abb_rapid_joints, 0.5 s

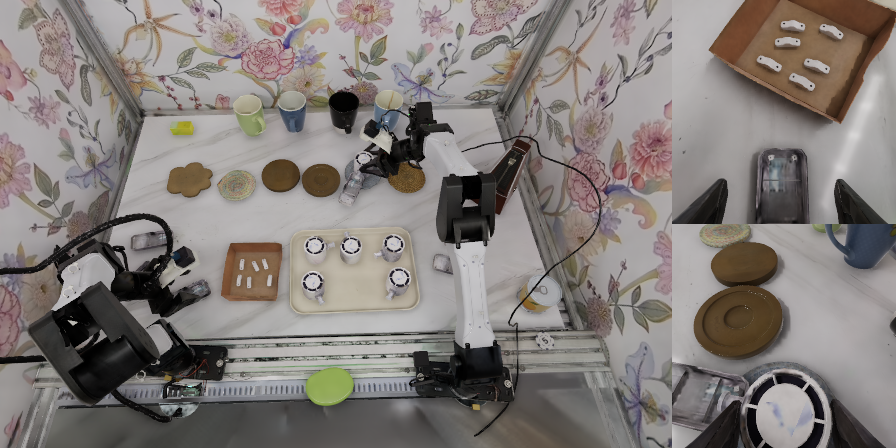R joints 10 151 130 -45 -52 -59, 546 -82 53, 12 81 -57, 99 -16 -2, 61. L joints 42 68 30 -61 38 102, 158 310 51, 34 -54 -77, -84 -55 2, 69. Camera -137 -41 878, 50 3 -87, 7 -100 0
T_ROB_R: MoveAbsJ [9.7,151.1,130.3,-44.7,-52.3,-58.9], vmax, fine, tool0;
T_ROB_R: g_MoveTo 60.7;
T_ROB_L: MoveAbsJ [42.1,68.0,29.6,-60.5,38.0,102.4], vmax, fine, tool0;
T_ROB_L: g_MoveTo 69.2;

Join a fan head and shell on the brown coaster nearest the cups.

T_ROB_R: MoveAbsJ [9.2,150.3,133.3,-49.2,-52.1,-60.0], vmax, fine, tool0;
T_ROB_R: g_MoveTo 71.7;
T_ROB_L: MoveAbsJ [37.6,72.5,22.2,-45.0,38.6,96.5], vmax, fine, tool0;
T_ROB_L: g_MoveTo 70.0;
